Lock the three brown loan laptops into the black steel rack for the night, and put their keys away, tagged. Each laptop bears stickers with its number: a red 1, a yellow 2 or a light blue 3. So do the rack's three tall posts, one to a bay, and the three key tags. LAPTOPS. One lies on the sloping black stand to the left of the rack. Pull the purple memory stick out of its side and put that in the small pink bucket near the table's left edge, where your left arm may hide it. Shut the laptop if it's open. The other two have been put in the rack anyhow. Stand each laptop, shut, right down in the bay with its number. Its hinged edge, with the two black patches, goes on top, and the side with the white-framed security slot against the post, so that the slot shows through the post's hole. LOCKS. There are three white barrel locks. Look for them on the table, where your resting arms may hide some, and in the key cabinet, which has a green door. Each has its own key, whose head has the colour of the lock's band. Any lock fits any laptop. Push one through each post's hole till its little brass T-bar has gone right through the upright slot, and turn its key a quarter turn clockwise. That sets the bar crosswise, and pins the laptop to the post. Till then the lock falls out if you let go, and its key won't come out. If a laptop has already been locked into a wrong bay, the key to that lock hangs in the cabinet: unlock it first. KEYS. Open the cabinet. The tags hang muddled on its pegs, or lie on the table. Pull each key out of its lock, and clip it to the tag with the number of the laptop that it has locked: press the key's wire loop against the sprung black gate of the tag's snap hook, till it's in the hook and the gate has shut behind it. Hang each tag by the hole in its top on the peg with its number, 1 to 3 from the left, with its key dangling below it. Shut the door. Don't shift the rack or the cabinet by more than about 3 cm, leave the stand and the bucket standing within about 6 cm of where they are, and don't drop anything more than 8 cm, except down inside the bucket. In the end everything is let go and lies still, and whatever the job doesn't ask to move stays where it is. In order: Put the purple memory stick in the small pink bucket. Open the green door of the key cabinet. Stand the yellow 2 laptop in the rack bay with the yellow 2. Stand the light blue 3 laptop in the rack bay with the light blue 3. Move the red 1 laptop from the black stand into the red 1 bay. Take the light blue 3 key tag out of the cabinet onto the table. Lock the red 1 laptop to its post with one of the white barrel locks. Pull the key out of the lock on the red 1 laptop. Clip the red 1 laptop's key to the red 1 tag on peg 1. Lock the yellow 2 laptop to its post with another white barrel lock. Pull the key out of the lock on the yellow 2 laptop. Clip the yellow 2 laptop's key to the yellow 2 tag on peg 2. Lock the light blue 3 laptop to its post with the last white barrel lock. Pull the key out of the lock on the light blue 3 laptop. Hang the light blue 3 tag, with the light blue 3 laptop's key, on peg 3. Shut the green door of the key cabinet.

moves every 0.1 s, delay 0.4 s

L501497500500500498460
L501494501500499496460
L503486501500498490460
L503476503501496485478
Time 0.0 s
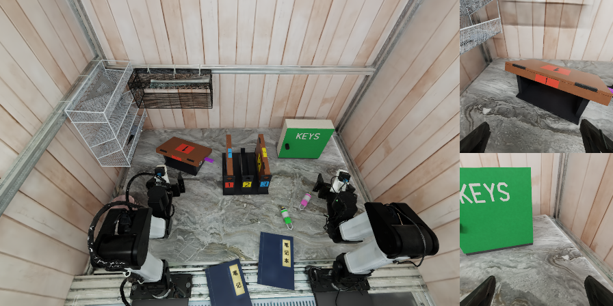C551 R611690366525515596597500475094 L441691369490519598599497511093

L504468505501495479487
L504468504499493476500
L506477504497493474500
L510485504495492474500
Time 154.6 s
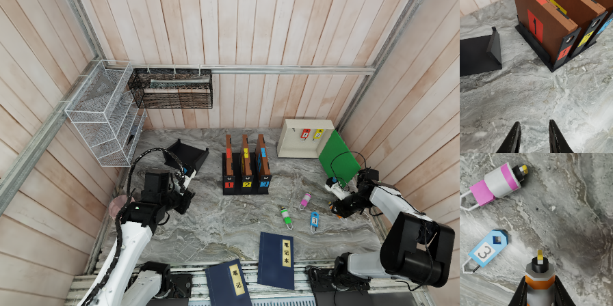C551 R613710338488597519590502544026 L469675339537569562585501448029

R506518503500503497490
R506517502500503497490
R505516501500503497490
R505516500499503497490
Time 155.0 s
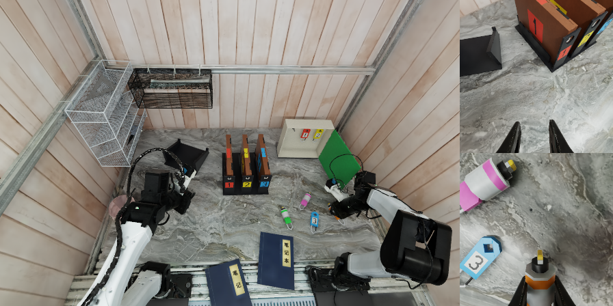C551 R614713339490597521591501540026 L469675339537569562585501448029

R505514500499503497490
R505512500499503497490
R505511499499503497490
R505510499499503497490
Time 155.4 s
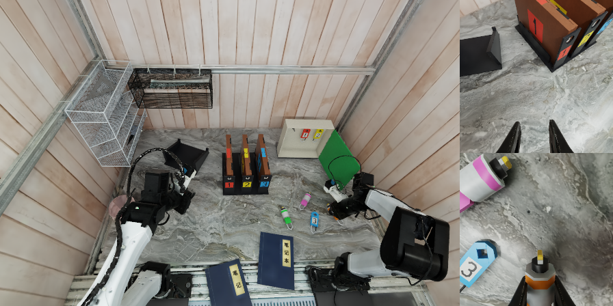C551 R614716339490597521592500540026 L469675339537569562585501448029

R504510498499503497490
R504510498499503497490
R504508498499502498521
R503505500499501498521
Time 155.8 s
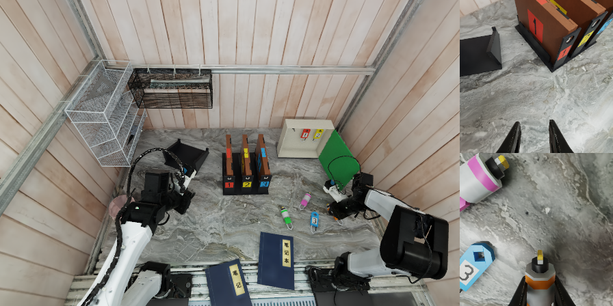C551 R614716340490597522592500540026 L469675339537569562585501448029

R502502502500501499519
hold
hold
hold
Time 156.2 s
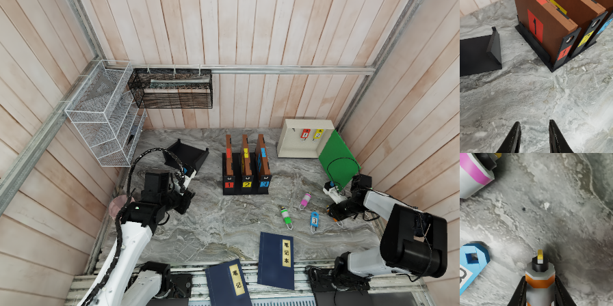C551 R615719339492598521592499538045 L469675339537569562585501448029

hold
hold
hold
hold
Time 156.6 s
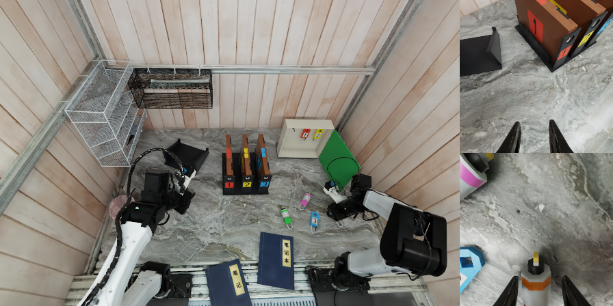C551 R615719339493598521593498538046 L469675339537569562585501448029

R500494498
R500489498
R501476496501500500500
R503463497
R505457497509500501500
R505460494512499503500
R504475487515498507500
R501487485519496510500
R497497484521495512500
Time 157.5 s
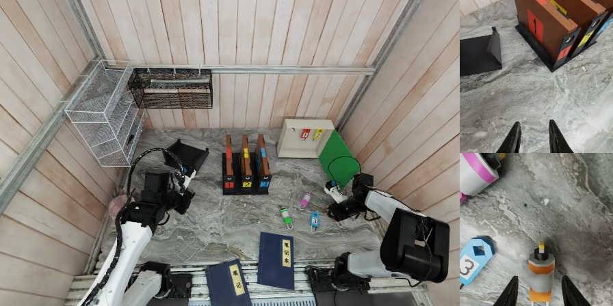C551 R615712338494597523593497537046 L469675339537569562585501448029

R497497489524493511500
R498492497527492509500
R498490502528492507500
R497489503526492506500
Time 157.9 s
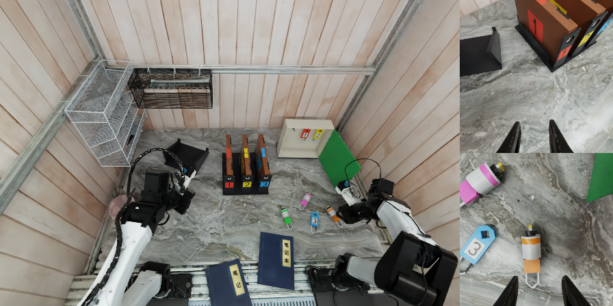C551 R619708331489593536595499532046 L469675339537569562585501448029

R495488506520492503500
R496488506519492502500
R497489504519493502500
R498491500519495504500
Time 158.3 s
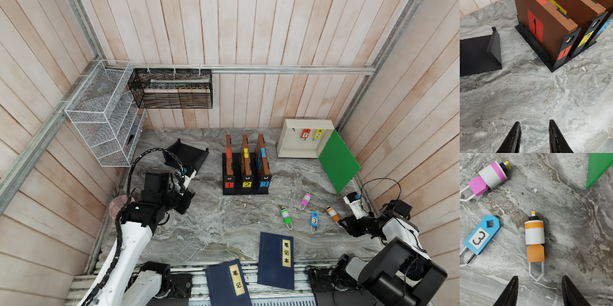C551 R620709327480583552595503531046 L469675339537569562585501448029

R497492502515495503500
R496492503514495503500
R495492503514495503500
R495493502511496503500
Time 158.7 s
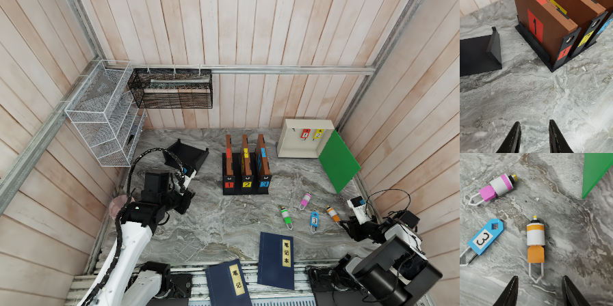C551 R621708326477575562594501534046 L469675339537569562585501448029

R495492503509497502500
R495491504508497501500
R496492503507498501500
R496493503506498501500
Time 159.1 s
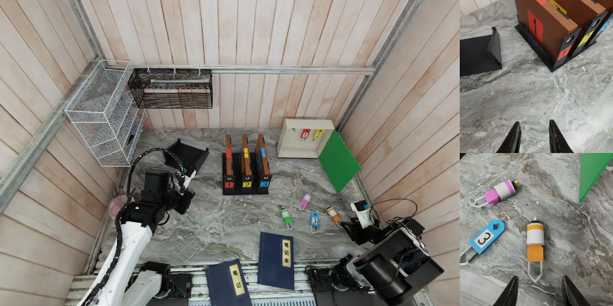C551 R621709326474570567594501535046 L469675339537569562585501448029

R496494502504499501500
R496496502503499501500
R497498501
R498499500
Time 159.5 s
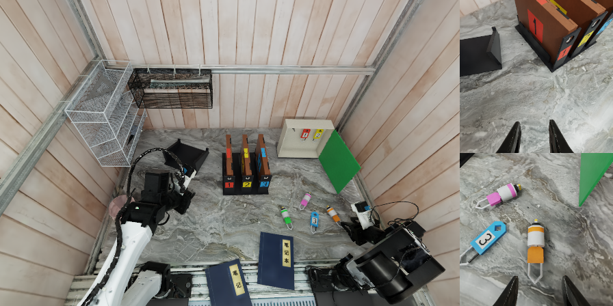C551 R621707326473567569593499537046 L469675339537569562585501448029

hold
hold
hold
R500503501
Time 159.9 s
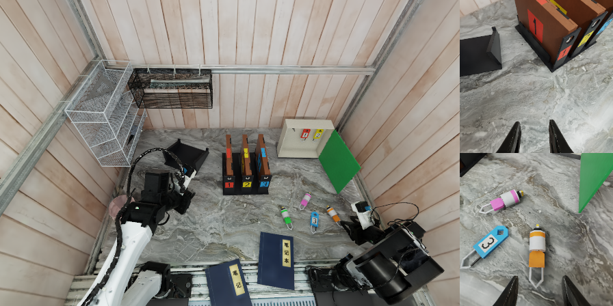C551 R620706327472565571592499538046 L469675339537569562585501448029

R499506503
R497513508499502500500
R496519513500503500500
R498522516500504499500
R503523517500505498500
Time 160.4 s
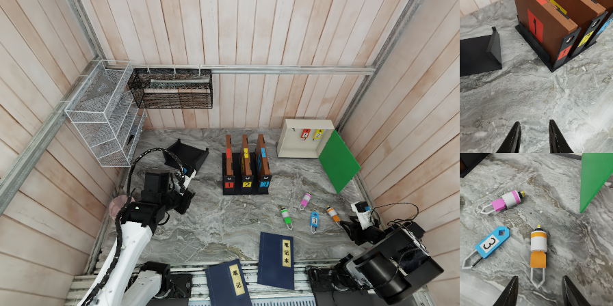C551 R619707327471565571592499538046 L469675339537569562585501448029

R509518517500506497500
R512515515500506495500
R514511513500505494500
R514509510499505495500
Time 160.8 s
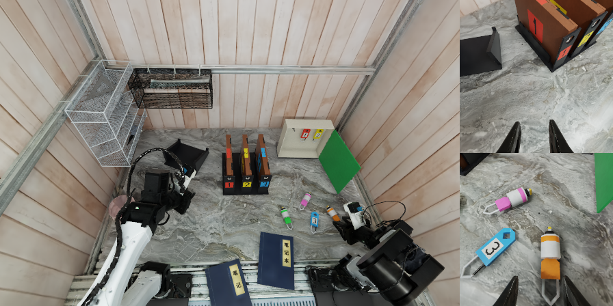C551 R614713329468564570592503540046 L469675339537569562585501448029

R512508506498504496500
R510506503498504496500
R509506502497503496500
R507506501497503497500
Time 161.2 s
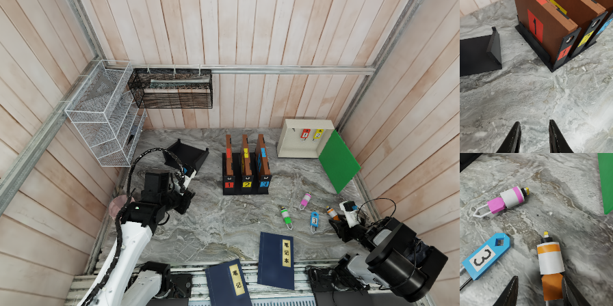C551 R614716333469562572592502538046 L469675339537569562585501448029

R507506501497503497500
R506504501498503497500
R505502500499502498500
R503501500
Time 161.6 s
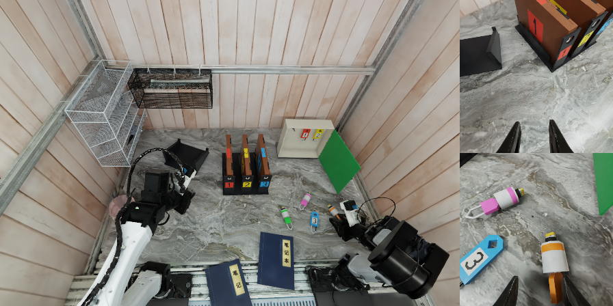C551 R615717333471563572593501537046 L469675339537569562585501448029

R502500501500500499460
R501500501500500499460
R500500500500500500475
R497503496498500502495
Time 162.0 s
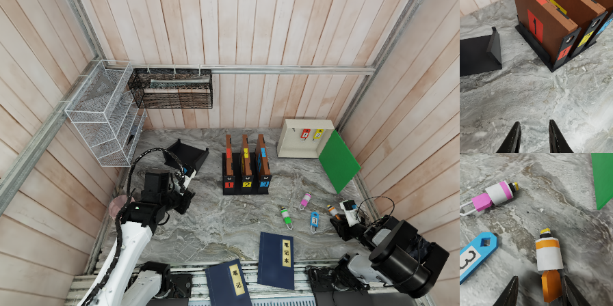C551 R616718333474565571594500535046 L469675339537569562585501448029

R497503496498500501495
R497503496
R497503497
R497501497
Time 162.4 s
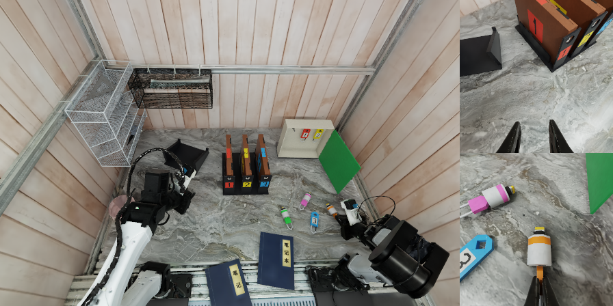C551 R617717334475564573594497535005 L469675339537569562585501448029

R497498497
R497491497
R498484498
R500476500
R503469505
R505469508504499499495
R505474508504499499495
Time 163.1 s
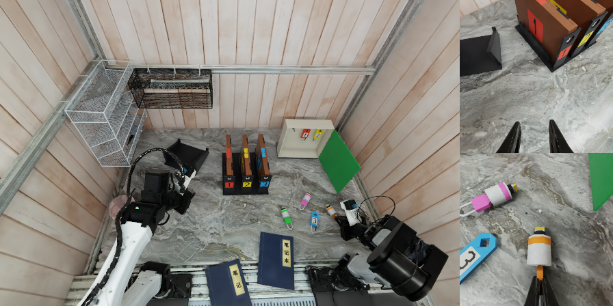C551 R616717332474566570594500534005 L469675339537569562585501448029

R503481507504499499495
R504484508505499499495
R506484510506498497495
R507484511507498497495
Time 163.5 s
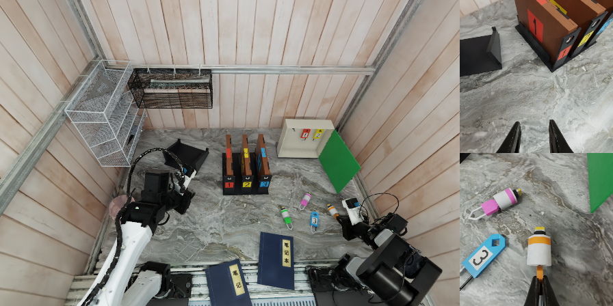C551 R616712331474567569594502534005 L469675339537569562585501448029

R508484512507499496495
R508484512507499496495
R507485511507499497495
R505488509506499498495
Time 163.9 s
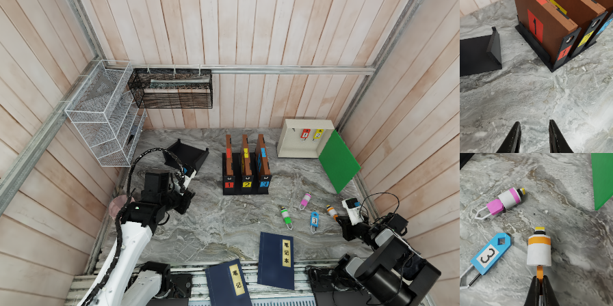C551 R615712330473568568594505533005 L469675339537569562585501448029

R502492506505499499495
R500495504504499500495
R499496503503499500495
R499498501
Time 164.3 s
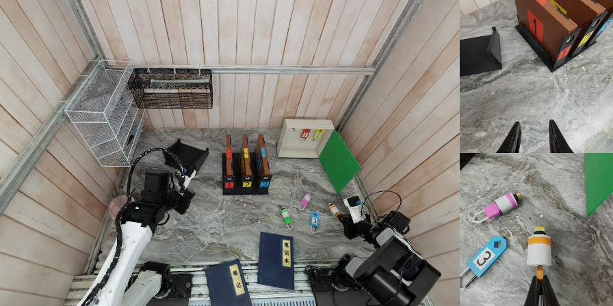C551 R617709332475567570594500534005 L469675339537569562585501448029

hold
hold
hold
hold
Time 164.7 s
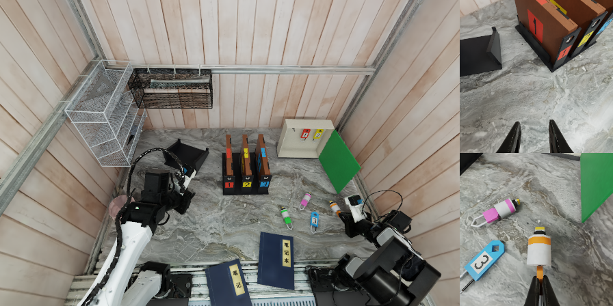C551 R617708333475565572594499535005 L469675339537569562585501448029

hold
R494498498499498502495 L502498499500501498524
R488494497500497504495 L505496497500502496524
R476486494500493507495 L511491493500505492513
R466478493500490510495 L516486489501508487500
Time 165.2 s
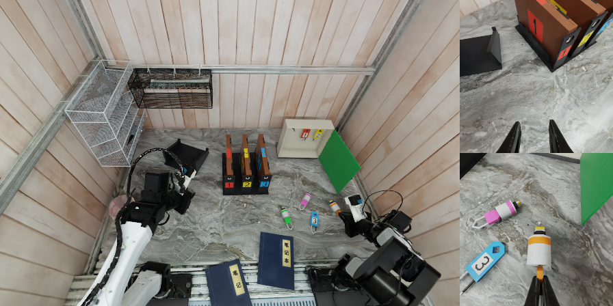C551 R617708334474565572594499535005 L469675339537569562585501448029

R470481493500491510495 L514487490500508488500
R466481491499491512495 L516486489500509487500
R462481489498490514495 L519486487499510486500
R458477488498489514495 L521484486500511484500
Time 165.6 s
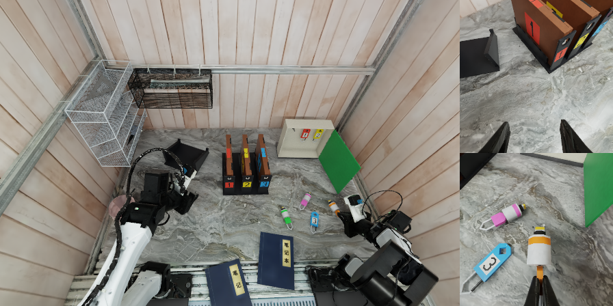C551 R613704333469563572592501539005 L471674338542567561583498445052

R457474488499488515495 L522482485500511483500
R456474488498489516495 L522482485500512483500
R455474487497489518495 L522483486500512483500
R465479489496492515495 L517487490500509486500
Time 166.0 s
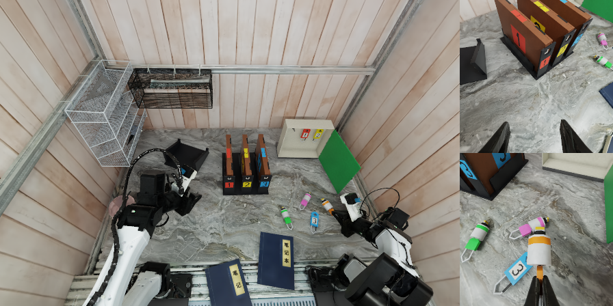C551 R603698331457558569587507548005 L475670335554560558578489439052

R467478490496493515495 L517487490500509486500
R466476490496493515495 L517487489500510486500
R461473489496491516495 L519487487500511485500
R470478492496494514495 L515491489500509487500
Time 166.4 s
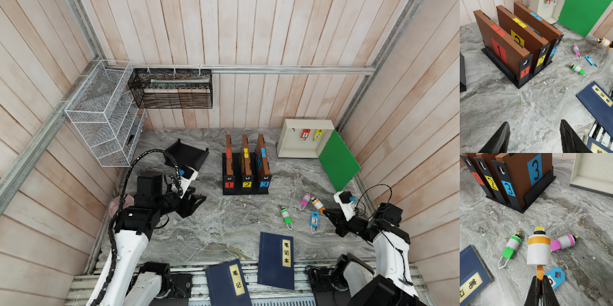C551 R591690329442551564579514560005 L481664332568551553570478432052

R471476493496494514495 L516490489500510486500
R471475495497493514495 L519488487501511485500
R467472494499492514495 L520486486501512484500
R466469495499492514495 L521483485501512483500
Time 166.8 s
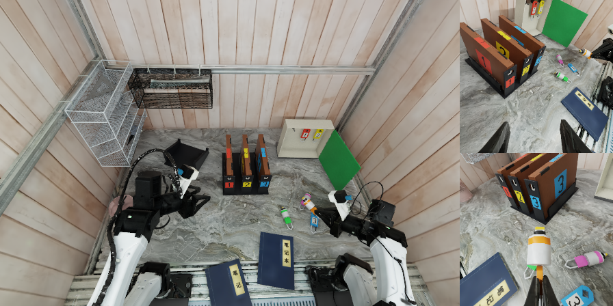C551 R580683326431544557570521568005 L485660329577542548562471427052

R466470496499493515495 L522481485501513482500
R467474498497493515495 L521482485501513482500
R468475500497494514495 L520482486501513483500
R469473503498496513495 L519481486502512483500
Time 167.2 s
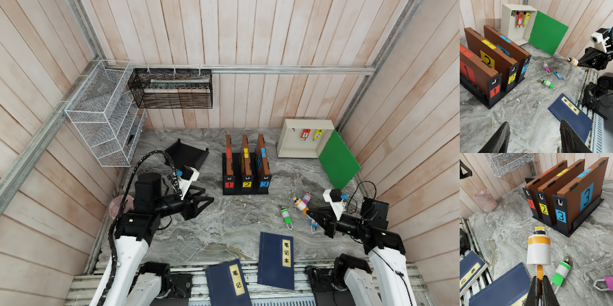C551 R569675322420535549559528576005 L490656326585531543552465422052

R469471505500497512495 L519480486502512483500
R479477510501502509495 L514484488502510487500
R479475512502503510495 L513482489502509487500
R476475513502502511495 L513481489503509486500
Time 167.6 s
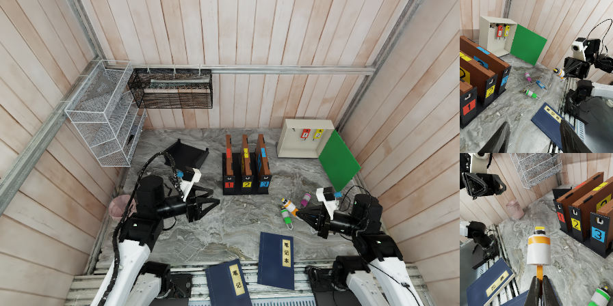C551 R556667317408523533540539583005 L496652323593516533537458417052

R470472510502500512495 L516483487503510485500
R477476512503502511495 L512486489503508488500
R477472512504503512495 L511484491503507488500
R475467511506502513495 L510484491503507488500
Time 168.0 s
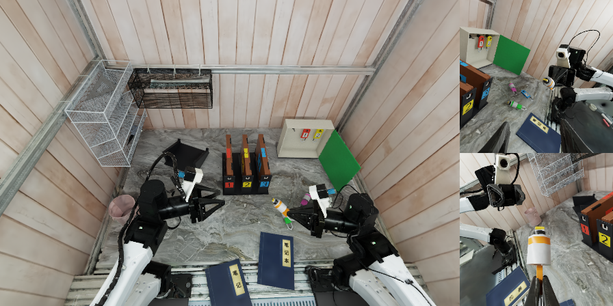C551 R547660314404514524527543586005 L500646319597503525524455414052

R471466509505501514495 L511486490502507488500
R480470510506503512495 L507490493502505491500
R484465512507505513495 L504491495502502493500
R487462512508505513495 L502494498502500494500
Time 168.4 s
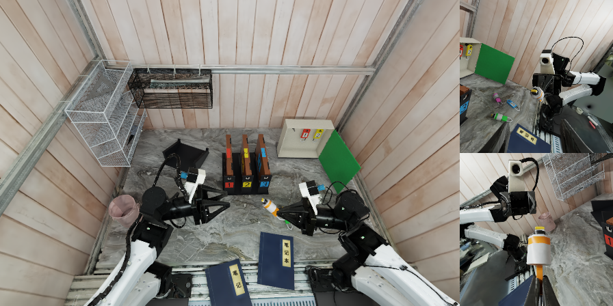C551 R538655313401506514515546587005 L505642316598491516510455411052

R485462510508504513495 L502496498501500495500
R487464510507504513495 L501500500500500496500
R490466510506505512495 L501501501499499497500
R493468511506506511495 L501503502499499497500
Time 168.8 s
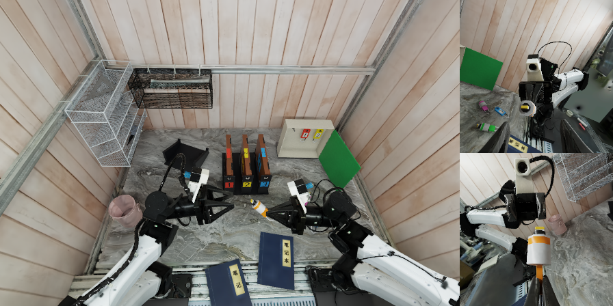C551 R530653312400501507507549587005 L507640314598484509501455411052

R494469511506506510495 L501504502
R494471511506506510495 L500504503
R494473511505506509495 L500504503
R493474511505506509495 L500505503
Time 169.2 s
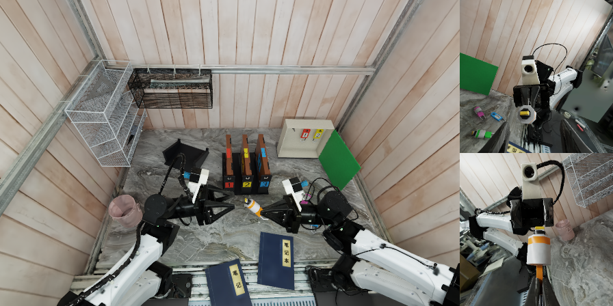C551 R526650311400496503501548588005 L508638313598482507498456410052

R495475511504507509495 L500506504499497500500
R497476512504508508495 L500505503
R499478512504508508495 L500503503
R500479513504508507495 L500502502
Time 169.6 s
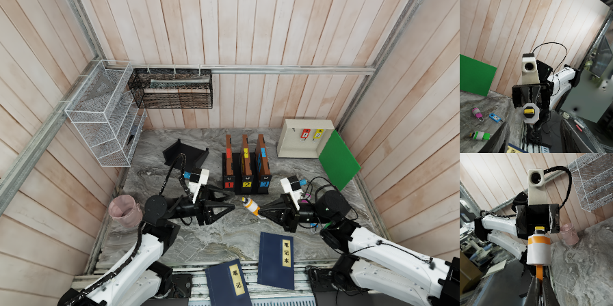C551 R524648310400493501497547588005 L508638313598481507498456410052

R500480513504508507495 L500502501
R500481513504508506495
R501483511503507506495
R501488509502506504495
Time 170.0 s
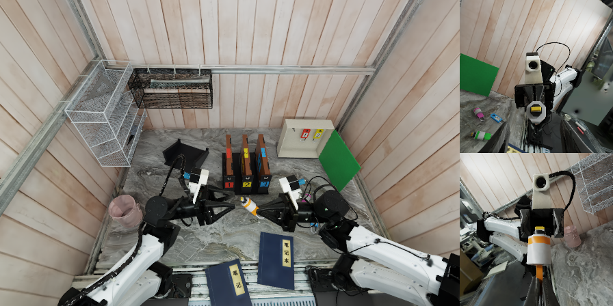C551 R523647310400492500496547588005 L508639314598480509499455411052

R501495506501504502495
R500499504
hold
hold
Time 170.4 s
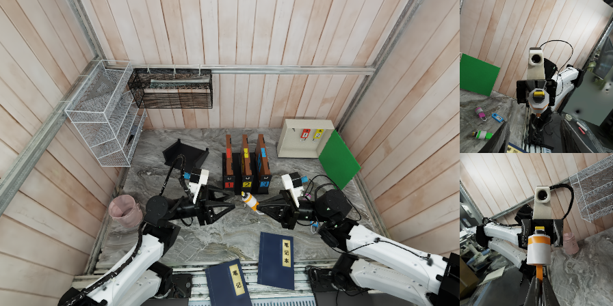C551 R523642312401486505498544590005 L508639314598481510500455411052

hold
hold
hold
L505498500
